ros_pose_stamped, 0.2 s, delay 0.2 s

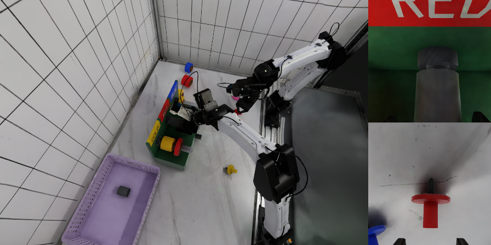R 179 -221 77, 8 -3 -100, -40 -92 -1, 46. L 446 -17 133, 72 0 -70, -1 -100 -1, 61. Camera 317 346 798, 15 -48 -86, -96 -28 -1
right_pose: {position: {x: 0.1791, y: -0.2211, z: 0.0775}, orientation: {x: 0.978, y: -0.203, z: 0.044, w: 0.004}}
right_gripper: {position: 0.0458}
left_pose: {position: {x: 0.4462, y: -0.0174, z: 0.1326}, orientation: {x: -0.922, y: 0.004, z: -0.388, w: 0.003}}
left_gripper: {position: 0.0612}

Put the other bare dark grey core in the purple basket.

right_pose: {position: {x: 0.1792, y: -0.2211, z: 0.0777}, orientation: {x: 0.978, y: -0.204, z: 0.044, w: 0.003}}
right_gripper: {position: 0.0461}
left_pose: {position: {x: 0.4448, y: -0.0200, z: 0.1282}, orientation: {x: -0.924, y: 0.007, z: -0.382, w: -0.002}}
left_gripper: {position: 0.0619}
